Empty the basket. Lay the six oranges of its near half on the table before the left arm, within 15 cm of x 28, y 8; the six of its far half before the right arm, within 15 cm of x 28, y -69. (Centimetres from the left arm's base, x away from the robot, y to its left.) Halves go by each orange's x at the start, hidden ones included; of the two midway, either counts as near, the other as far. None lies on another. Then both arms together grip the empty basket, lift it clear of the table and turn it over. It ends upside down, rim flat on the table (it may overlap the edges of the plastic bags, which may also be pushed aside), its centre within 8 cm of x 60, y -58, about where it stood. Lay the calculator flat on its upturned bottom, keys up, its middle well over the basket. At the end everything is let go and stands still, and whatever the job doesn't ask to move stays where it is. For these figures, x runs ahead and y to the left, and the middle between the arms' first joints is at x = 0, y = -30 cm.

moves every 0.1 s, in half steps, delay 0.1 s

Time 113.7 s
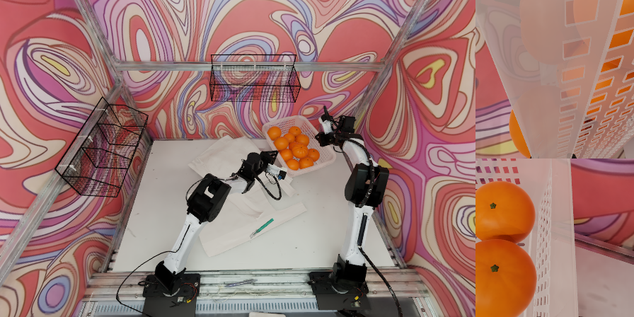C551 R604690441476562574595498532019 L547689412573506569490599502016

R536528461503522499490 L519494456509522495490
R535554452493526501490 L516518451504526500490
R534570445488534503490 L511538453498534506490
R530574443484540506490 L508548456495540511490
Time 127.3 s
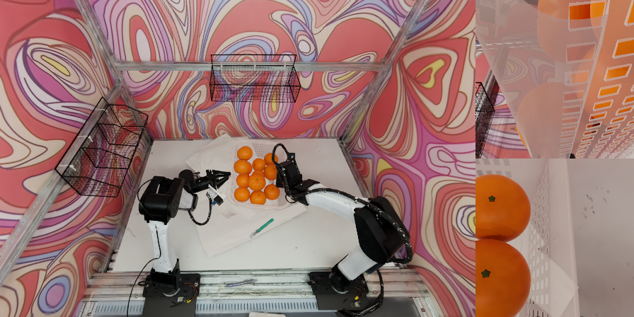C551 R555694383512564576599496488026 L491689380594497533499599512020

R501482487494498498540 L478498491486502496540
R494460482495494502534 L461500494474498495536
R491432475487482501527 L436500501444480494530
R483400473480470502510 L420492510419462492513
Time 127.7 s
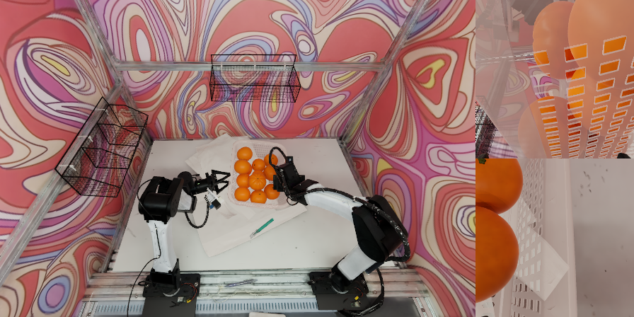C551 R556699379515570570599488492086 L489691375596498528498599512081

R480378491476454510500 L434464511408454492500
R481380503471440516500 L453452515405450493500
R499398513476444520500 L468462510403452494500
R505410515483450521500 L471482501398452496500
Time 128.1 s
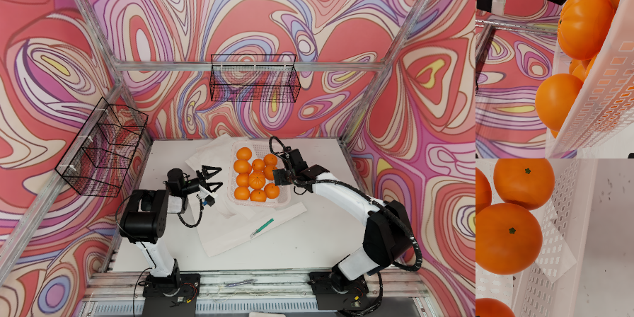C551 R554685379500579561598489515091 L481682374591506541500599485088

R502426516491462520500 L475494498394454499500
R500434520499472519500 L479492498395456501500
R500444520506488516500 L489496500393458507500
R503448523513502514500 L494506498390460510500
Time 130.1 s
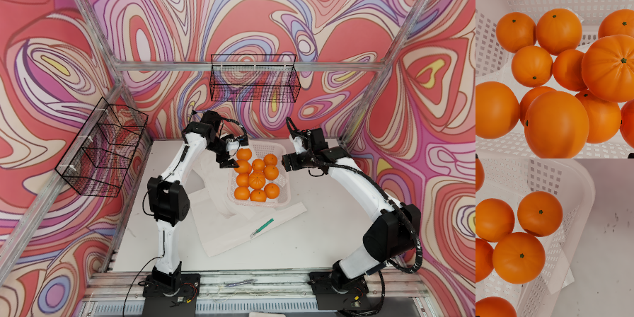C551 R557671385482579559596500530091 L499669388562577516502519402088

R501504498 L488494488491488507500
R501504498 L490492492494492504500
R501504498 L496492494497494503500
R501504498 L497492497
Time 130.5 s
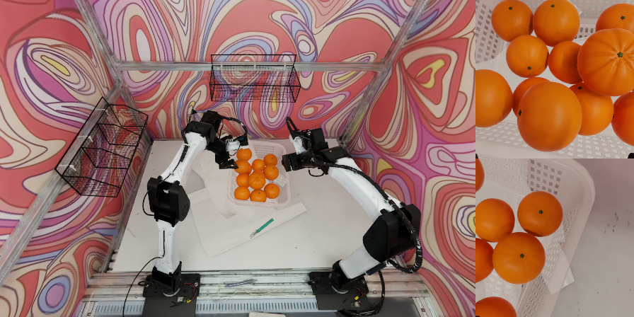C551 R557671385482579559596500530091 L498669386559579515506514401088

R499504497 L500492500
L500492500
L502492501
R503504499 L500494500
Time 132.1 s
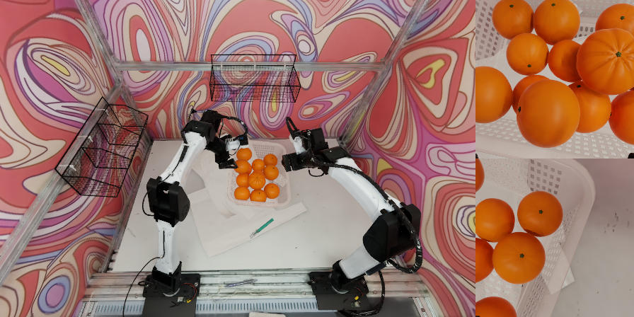C551 R557671385482579559596500530091 L498668386558580516507514401088

hold
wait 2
L519524521503496497500
L538544544507490494500
L549564549507490494500
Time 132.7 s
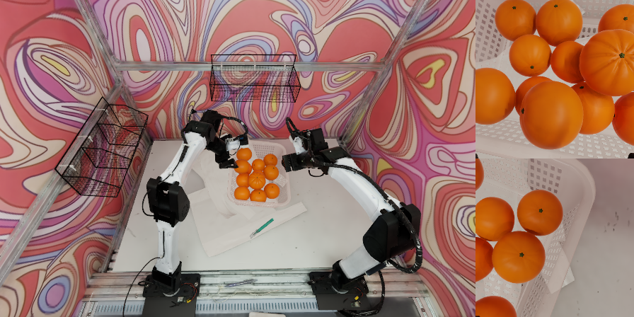C551 R557671385482579559596500530091 L498668387559579517507515401088

L553574549507492494500
L539584540503494497500
L527596533500496500500
L512594518492496503500
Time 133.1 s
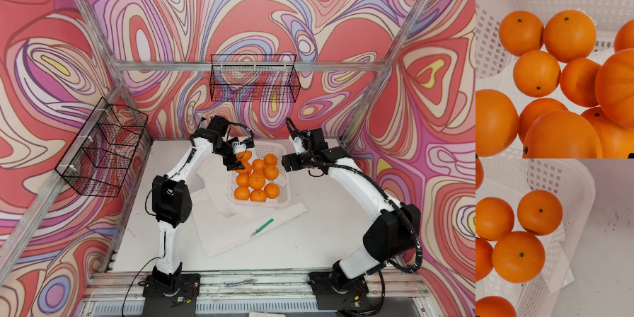C551 R557671385482579559596500530091 L505676391562576520509519402088

L504588506489498506500
L503564503490498504500
L502548505491498505500
L504540506494498504500
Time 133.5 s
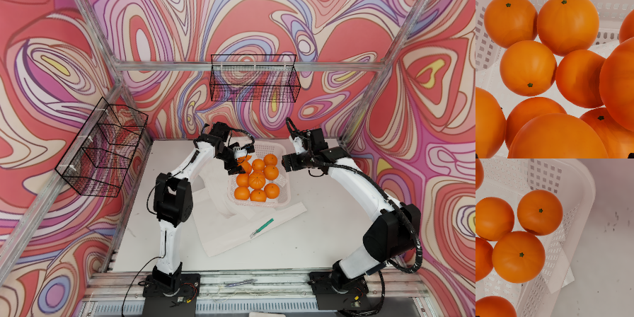C551 R557671385482579559596500530091 L506684391561577519509517402088

L504540506494498504500
L504540506492498503500
L503540503491498505500
L501536503491498505500
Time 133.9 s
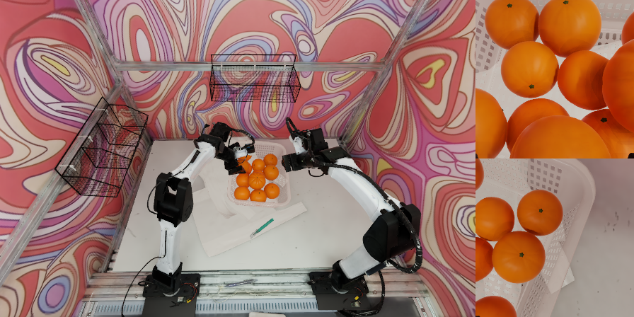C551 R557671385482579559596500530091 L506685391561577519509517402088

L499522502495498502500
L499504502
L497494501
L497494501
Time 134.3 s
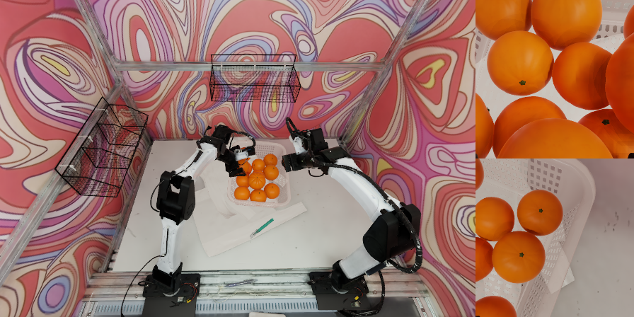C551 R557671385482579559596500530091 L507689391560578516509514401088

L497494501
L499494502
L497496501
L499496502
L499496502
L499496502
L499496502
L499496502
L500496500
L500496500
L500496500
L500496500
L500496500
hold
L500496500502500501494
L500496500502500501494
L500496500502500501489
L498496499500500500489
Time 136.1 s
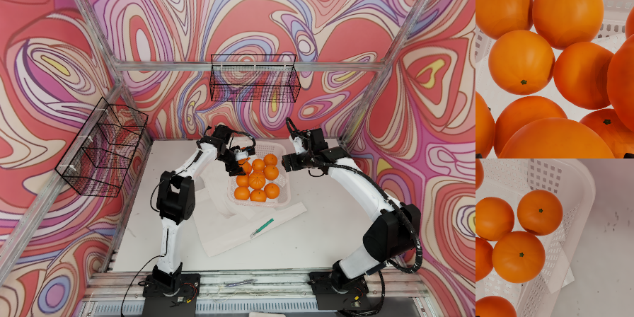C551 R557671385482579559596500530091 L506689392560578517509514401081

L500496500500500500489
L500496500500500500489
L501496498500500500489
L500496500500500500489
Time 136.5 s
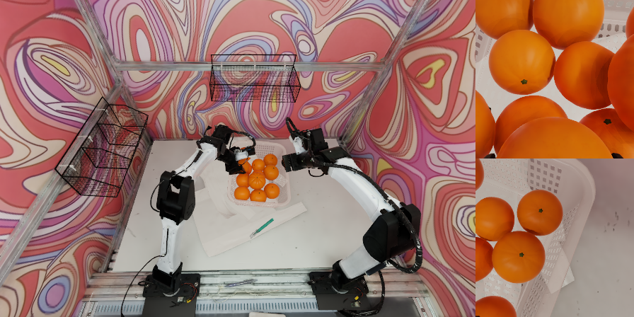C551 R557671385482579559596500530091 L506689392560578517509514401065

L500496500500500500489
L500496500500500500489
L500496500500500500494
L500496500500500500494
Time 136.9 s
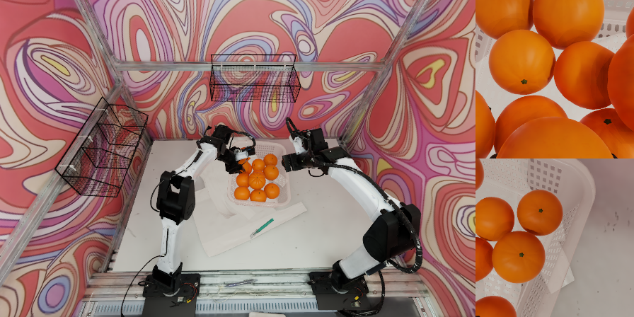C551 R557671385482579559596500530091 L506689392560578517509514401060

L491472490497496501494
L484450480494492504504
L465422481496480505500
L448402485499470508500
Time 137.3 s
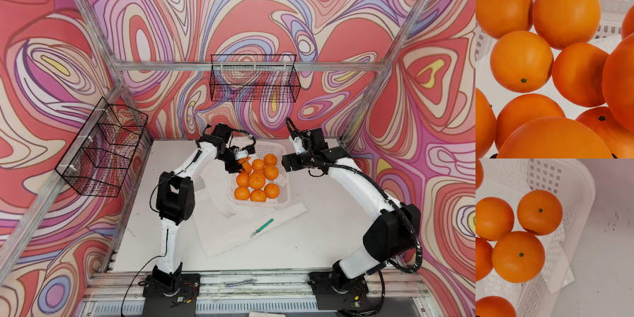C551 R557671385482579559596500530091 L506686391559579517511513401060

L409414484503442508500
L373432488506420507500
L341482476500404506500
L331512479498398504500
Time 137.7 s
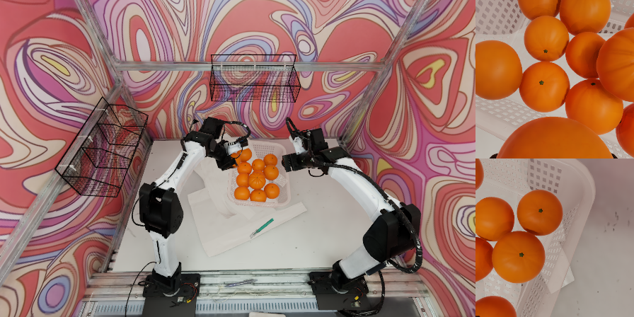C551 R557671385482579559596500530091 L493670385550580533535516408060

L334542476497396503500
L338552473496396500500
R493500501498498506500 L340548474501396498500
R486502503497498512500 L342540473505396498500
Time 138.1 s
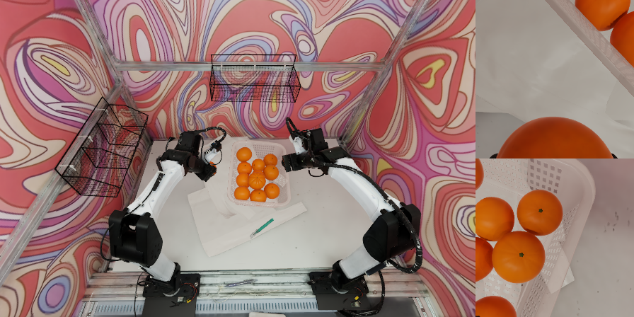C551 R557671385482579559596500530091 L467675376526583549575514435060

R459498520493492527500 L345536472510396498500
R433496535490486544500 L346534470513398499500
R404496564484480563500 L347534472518398499500
R384498584479474576500 L346534474520398498500
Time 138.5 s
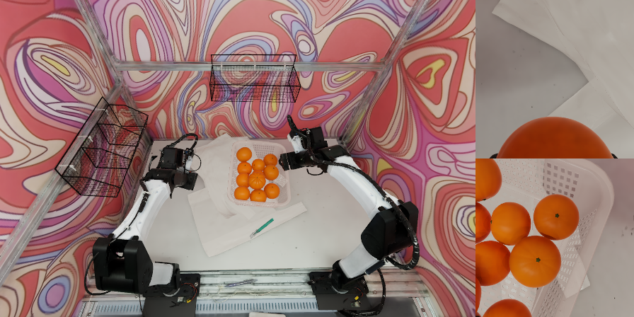C551 R552671387472578555594511533091 L444680369500582557597514480060

R377506591473470580500 L349548487527404498500
R376510589467468579500 L352562496530410500500
R389514579470470566500 L379588510528434501500
R403518570474476552500 L404600522525454502500
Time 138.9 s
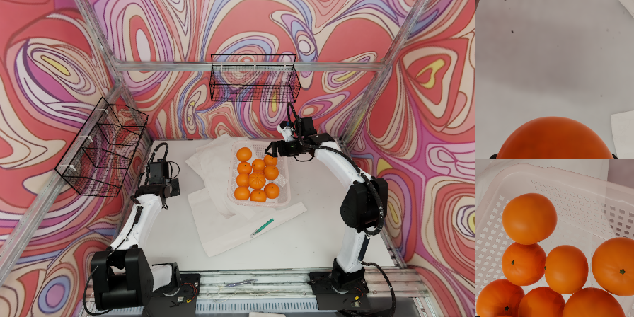C551 R536674402441570541580545539091 L422689364474578557596513526060

R429520555482484533500 L440604529514480502500
R449520548488490519500 L463604526507494503500
R470514531496494509500 L479584513501498503500
R483510519500496504500 L489574500493500501500
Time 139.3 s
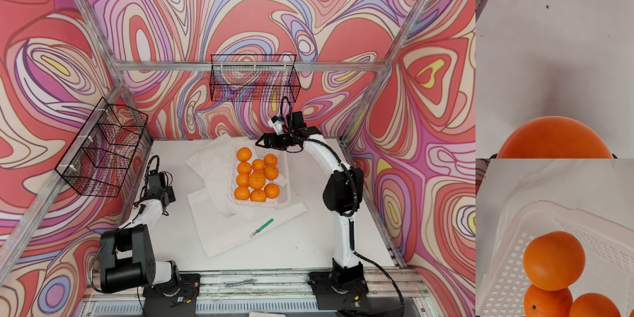C551 R527676413429562533570559540091 L414706364467577554591511539060

R488512503 L491548496
R488510503 L493532497
R488512503 L493524495
R488512503 L496524494
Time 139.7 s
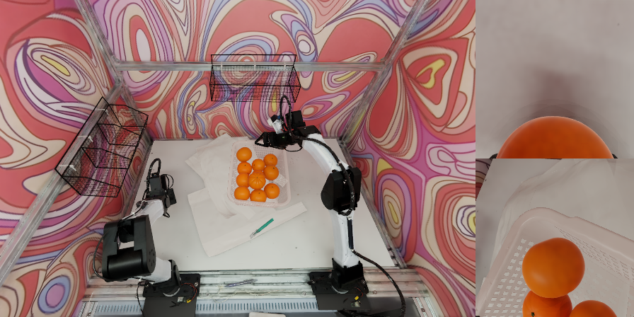C551 R526676414429562534570559541091 L413710365467578553591512539060

R488510503 L494524493
R488510503 L495526491
R488510503 L497522492
R490510502 L497512497
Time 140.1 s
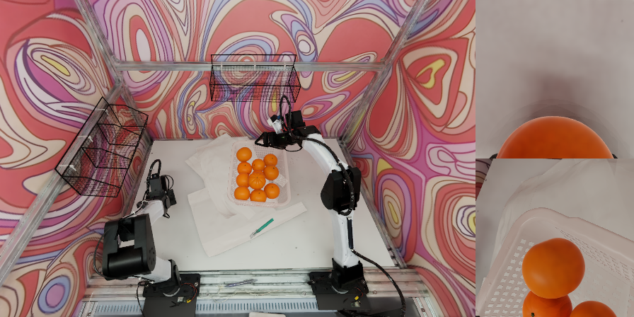C551 R526677414429562533570559541091 L413712364467578553591512539060

R491504501 L498506499
R494496500 L499504497
R496492500 L500506496
R497494501 L500504496
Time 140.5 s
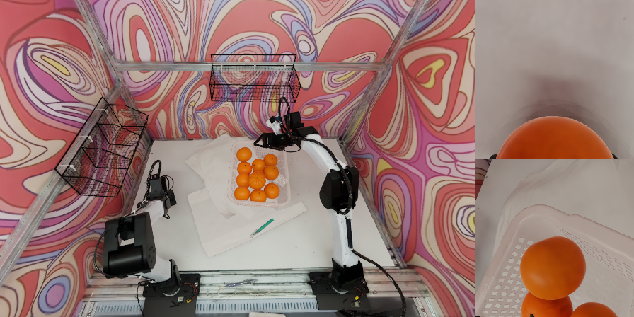C551 R525678414428561532569560541091 L412713364467578553591513539060

R501496503 L500504496
L500504496
L500502496
L500504496
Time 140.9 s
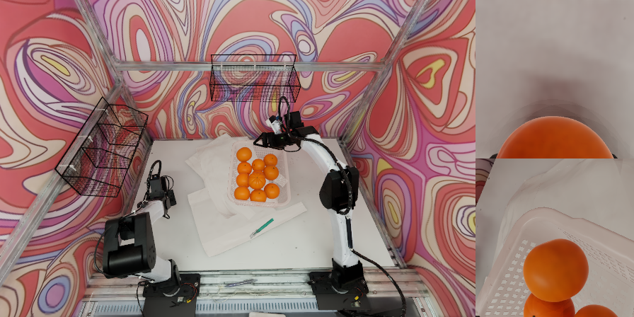C551 R525678415427561532568560541091 L412713364467578553591513539060

L502502496
L502502496
L502502496
L502502496
hold
L502502496
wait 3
R482516512502504496500 L501502498500500500515
R464532524503508493500 L501502498500500500515
R445548527503508493500 L500500500500500500510
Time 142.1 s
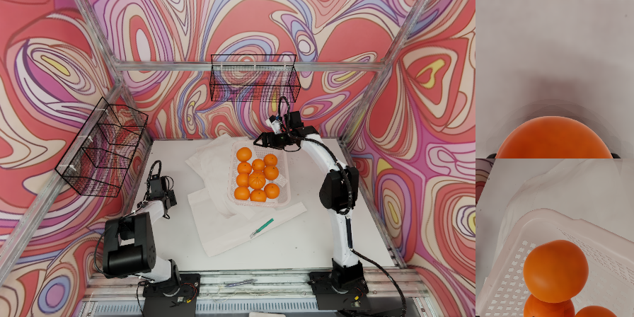C551 R524678415428561533569560541091 L412714364467579552591513539069

R433558524504508491500 L500494506
R437562515501506492500 L498490510
R444556513502506494500 L498490510
R456544512503504497500 L498490510
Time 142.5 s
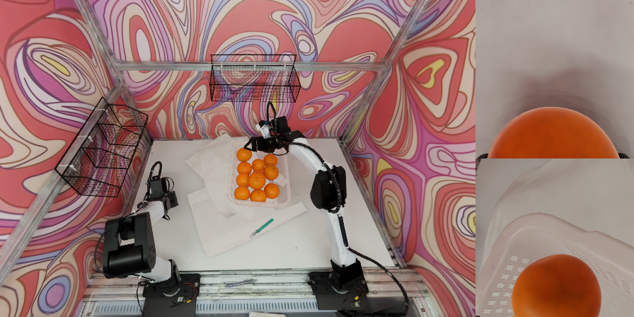C551 R514688417430564532571557541091 L413715363467580551591513538074

R463538510505504498500 L498490510
R469534507504504500500 L498492510
R473534502 L498490510
R482540492499500497500 L498492510
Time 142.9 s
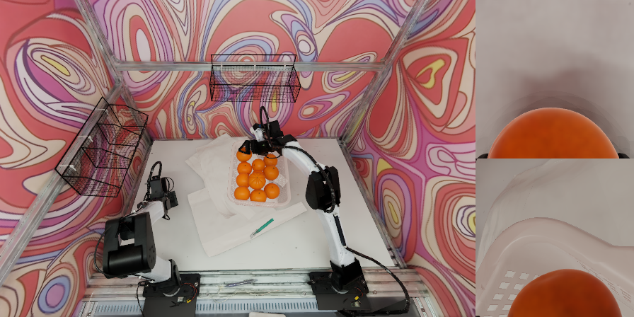C551 R508692417430563534571557542091 L413714363467580551591513538074

R488542486495498496500 L499494508
R495532491495500496500 L498494506
R497530492 L498496504
R497530492 L498496504
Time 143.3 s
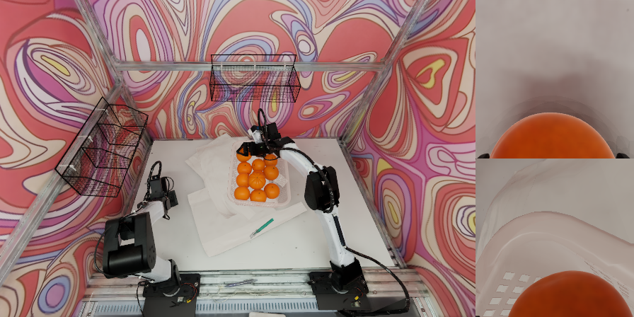C551 R506694417430563533571557542091 L412714363467579552591513539074

R497528492 L499496502
R497528492
R499528493
R498524495
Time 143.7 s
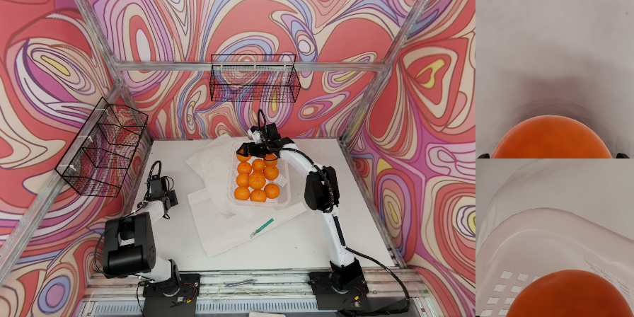C551 R506695416430563532571557542091 L412714364467579552591513539074

R501516498
R502506501
R503506499
R501504498
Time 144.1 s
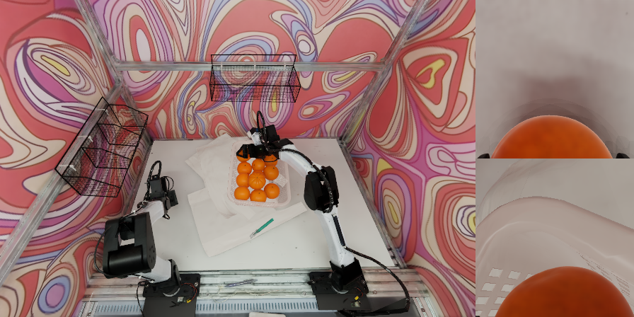C551 R505697416431564532572556541091 L412714364467579552591513539074

R501504498
R501504498
hold
R501504498
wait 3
R501502498500500500494 L500500500500500500518
R501502498500500500494 L500500500500500500518
R501502498500500500489 L500500500500500500510
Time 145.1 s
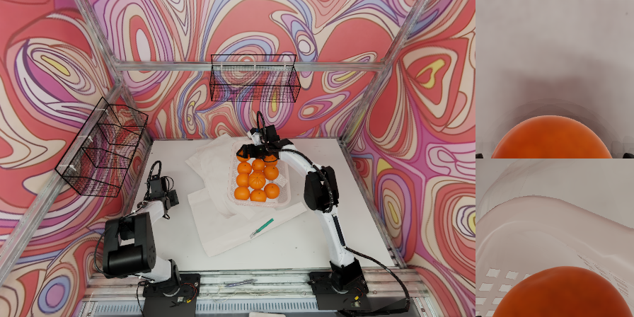C551 R506698416431564533572556541088 L412714364467578552591513539086

R501498498500498500489
R500496500500498500489
R498496499500500500489
R500496500500500500489
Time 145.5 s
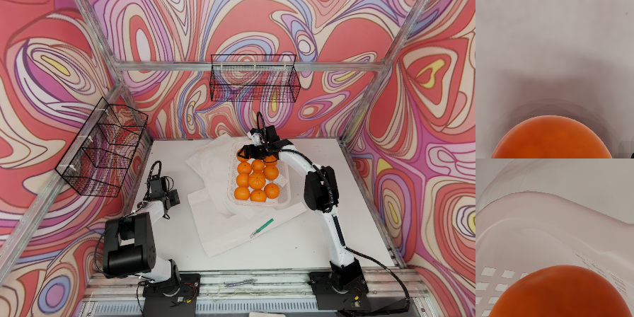C551 R506698416431565532572556541073 L412714364467578552591513539092

R500496500500500500489
R500496500500500500489
R500496500500500500494
R500496500500500500494
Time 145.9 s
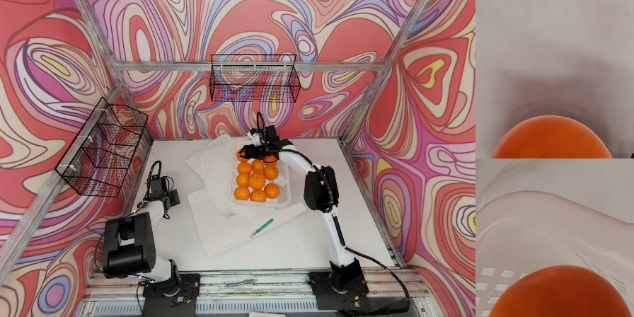C551 R506698416431565532572556541070 L412714364467578552591513539092

R515480489498496499494
R531466478496492498504
R555438467496490498500
R572408457496490498500
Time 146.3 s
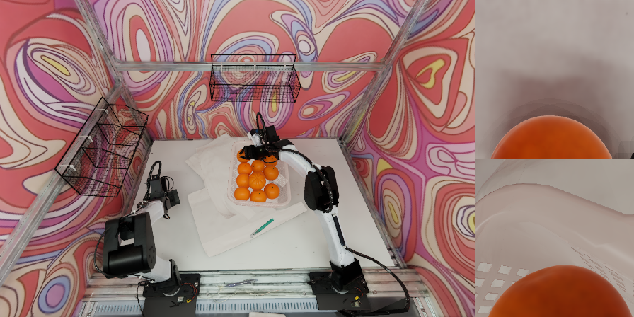C551 R507699414431566530572556541070 L412714364467578552591513539092

R598374457500496500500
R614348461506500500500
R633342472518514499500 L500500494496498498500
R647350480527526498500 L503500488494496498500
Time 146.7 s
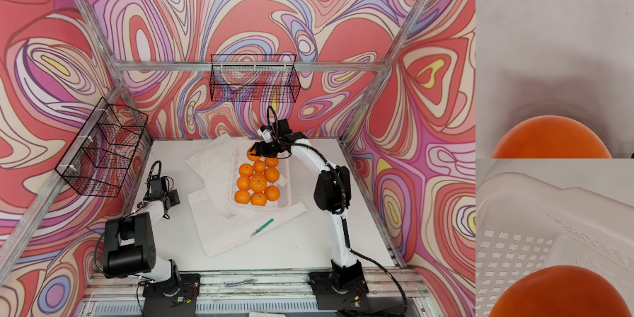C551 R520687410433569528573556538070 L412714364467579552591513539092

R657394462524538495500 L510482472488496497500
R662428455524546490500 L518468453482494497500
R661462442520552489500 L535428448480502496500
R663476438518554488500 L554404445478510495500
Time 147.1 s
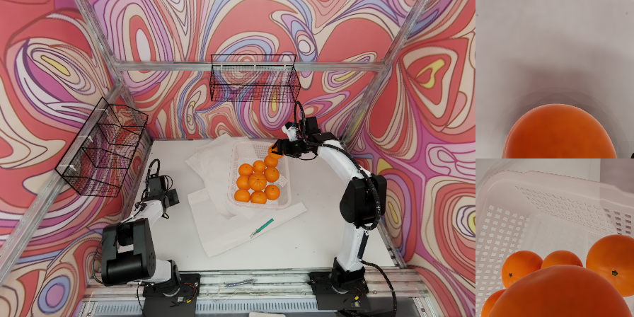C551 R545677400442571540581552525070 L413708361467580550591513540092

R662482434518558488500 L591392460483532495500
R665484433519560486500 L616394471486548496500
R664486430517562485500 L650430485486566496500
R665490428515564485500 L666456496486576496500
